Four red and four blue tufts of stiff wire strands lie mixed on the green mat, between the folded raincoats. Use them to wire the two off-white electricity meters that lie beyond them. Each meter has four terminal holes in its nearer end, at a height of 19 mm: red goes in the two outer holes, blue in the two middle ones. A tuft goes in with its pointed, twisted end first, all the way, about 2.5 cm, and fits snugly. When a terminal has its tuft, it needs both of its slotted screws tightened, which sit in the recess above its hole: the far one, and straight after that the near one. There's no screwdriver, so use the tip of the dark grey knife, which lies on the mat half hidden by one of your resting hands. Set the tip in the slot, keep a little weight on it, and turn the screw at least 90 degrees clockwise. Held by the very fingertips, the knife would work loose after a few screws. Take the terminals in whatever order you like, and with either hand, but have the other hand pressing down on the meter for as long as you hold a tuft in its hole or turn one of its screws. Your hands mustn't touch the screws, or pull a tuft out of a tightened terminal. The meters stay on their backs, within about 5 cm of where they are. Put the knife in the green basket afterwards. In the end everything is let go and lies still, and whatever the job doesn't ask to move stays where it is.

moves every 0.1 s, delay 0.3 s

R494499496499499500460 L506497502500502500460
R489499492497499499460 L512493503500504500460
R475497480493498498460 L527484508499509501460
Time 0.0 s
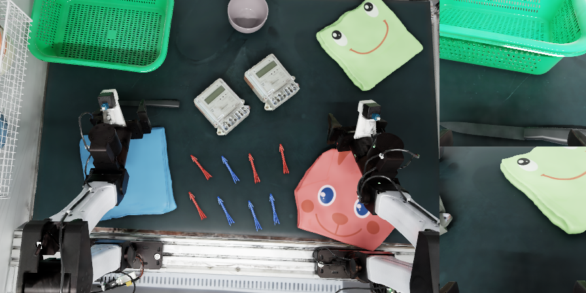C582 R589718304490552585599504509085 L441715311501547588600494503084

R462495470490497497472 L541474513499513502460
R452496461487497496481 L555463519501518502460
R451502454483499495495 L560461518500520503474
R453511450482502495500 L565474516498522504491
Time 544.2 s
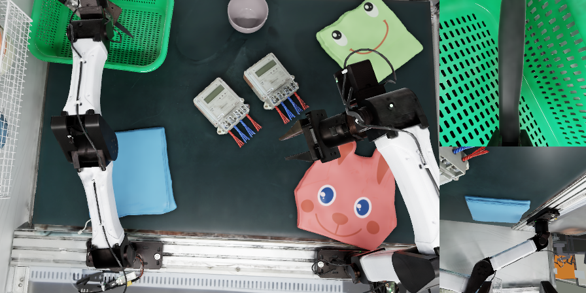C582 R538676274429568481528503404040 L421721377476576560556460572015

L504541474484500500514
L504539475484500500512
L504535476485500500500
L502524481488500500500
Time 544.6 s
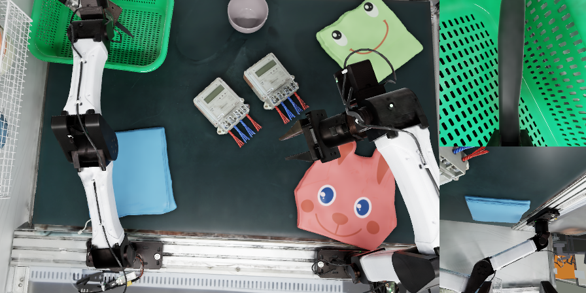C582 R538676274429568481528503404040 L422723376476577559557462573027

L501512486492499500500
L499503492496499500500
L498500494
L498500494
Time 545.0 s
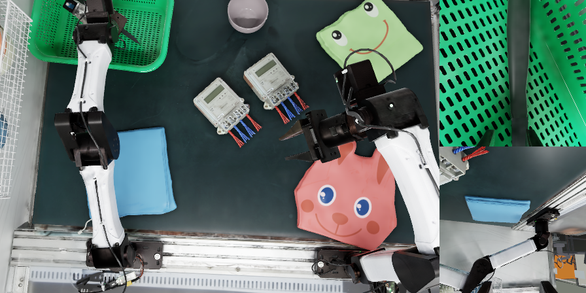C582 R538676274429568481528503404040 L423730373476582552557468576027

L498501495
L498500495
L499500496
L499500496
L499500496
L498500496
L499500496
L499500496
L500500496
L500500498
hold
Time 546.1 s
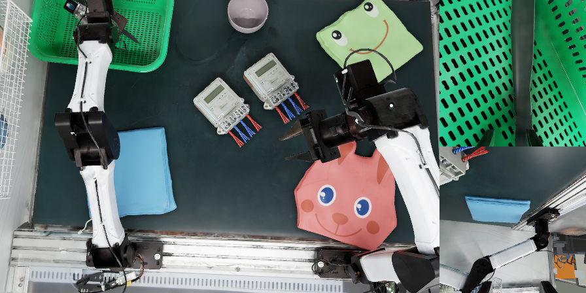C582 R538676274429568481528503404040 L423730372476582551557469576027

hold
hold
L500496499
L500491498
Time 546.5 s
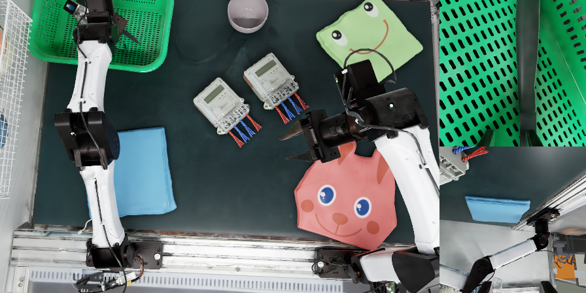C582 R538676274429568481528503404040 L423730371476583550557470577027

L500479496
L500468496
L499452496504501500500
L499437500507501500500
L500424504511501500500
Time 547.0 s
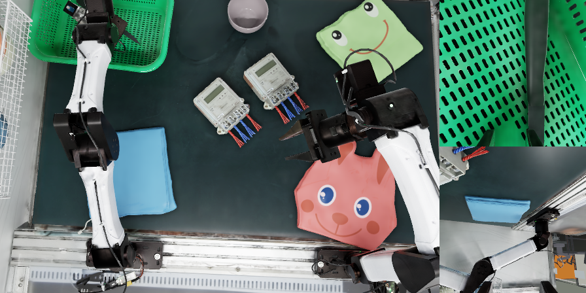C582 R538676274429568481528503404040 L423730366476587543556476579027

L500418506513501500500
L506419501514501500500
L512422495514501500500
L519432488513500500500
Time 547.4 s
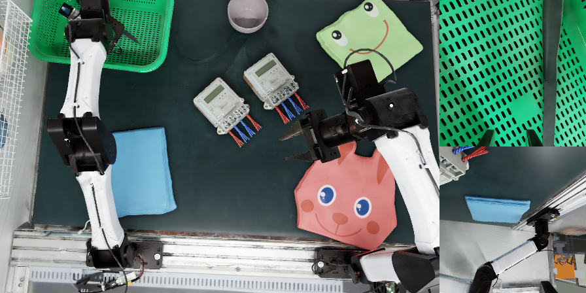C582 R538676274429568481528503404040 L423720360476589539556480580027

L524441486513500500500
L525455493512501500500
L520464501513501500500
L510471512513500500500
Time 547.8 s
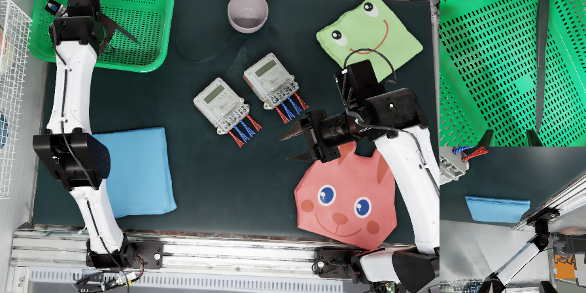C582 R538676274429568481528503404040 L426704351476588540556479580027

L503475517513499500500
L501474522514499500500
L502474522514500500500
L502474522514500500500
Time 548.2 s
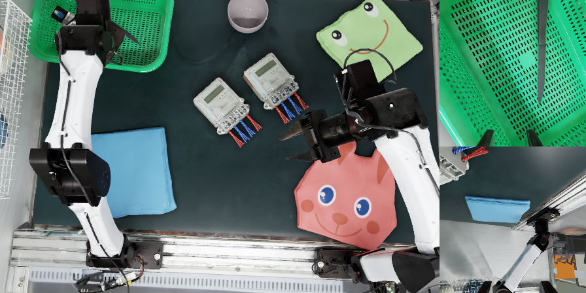C582 R538676274429568481528503404040 L431701346476589539557480580027

L502474522514500500500
L502475521513500500500
L502477519512500500500
L502481516510500500500
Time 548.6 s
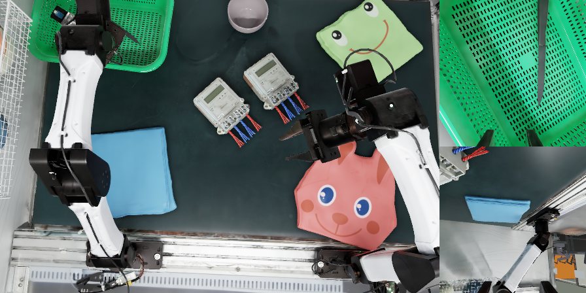C582 R538676274429568481528503404040 L431701346476588541556479580027

L502486512507500500500
L501493507504500500500
L500498503
L500503500
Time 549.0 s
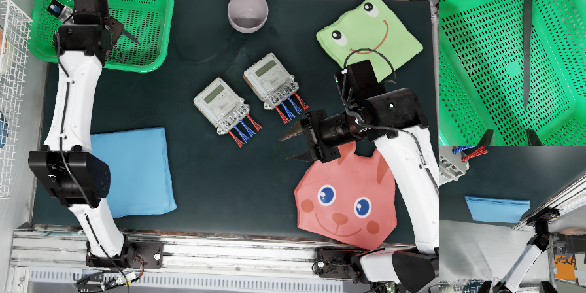C582 R538676274429568481528503404040 L431695351476584549556471577027

L500504498
L500504498
L500504498
L500504498
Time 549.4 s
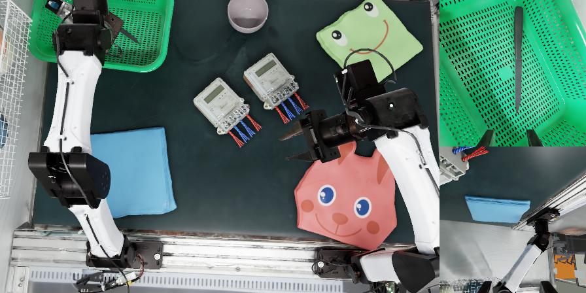C582 R538676274429568481528503404040 L431694352476583550556470577027

L500504498
L500504498
L500503498
L500503498
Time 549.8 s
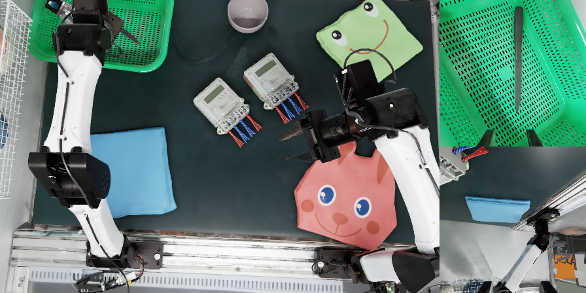C582 R538676274429568481528503404040 L431694352476583550556470577027

L500503499
L500503499
L500502499
L500502499
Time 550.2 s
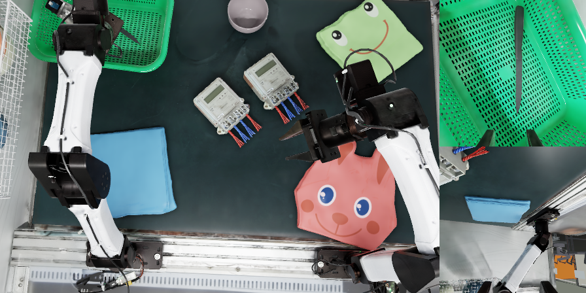C582 R538676274429568481528503404040 L431694351476583550556470577027

hold
hold
hold
hold
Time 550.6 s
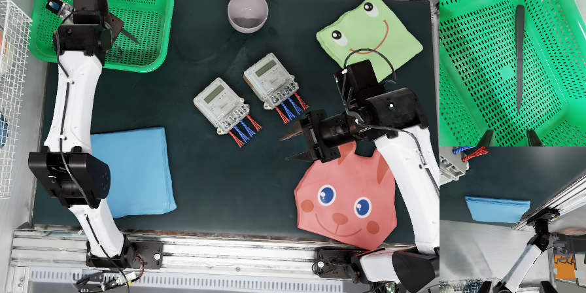C582 R538676274429568481528503404040 L431695351476583550556470577027

done
